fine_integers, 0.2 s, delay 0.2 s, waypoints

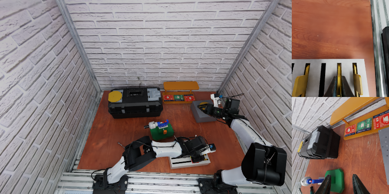R 414 -261 210, 66 60 -46, 18 -71 -68, 34. L 153 -243 72, 7 -69 -72, -99 -12 1, 6. Camera -91 82 894, 65 3 -76, 3 -100 -2
41399,-26081,20987,-21786,1410,-9245,3362,15284,-24284,7162,18864,-16752,7545,621

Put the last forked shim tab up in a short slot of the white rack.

41378,-26073,20968,-21765,1452,-9255,3370,15084,-24291,7162,18773,-16839,7597,1992
